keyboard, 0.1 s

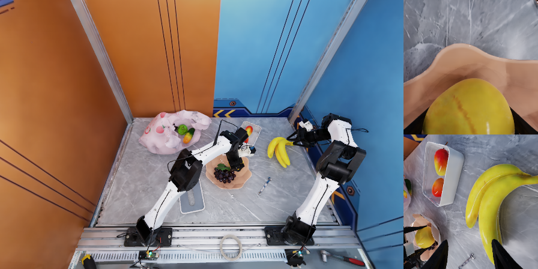R 499 730 577, -54 77 33, 79 60 -11, 53. L 187 807 482, 29 95 5, 23 -2 -97, 82. Camera 876, 0 76 65, 100 0 0

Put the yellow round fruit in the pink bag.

L> r1 x6
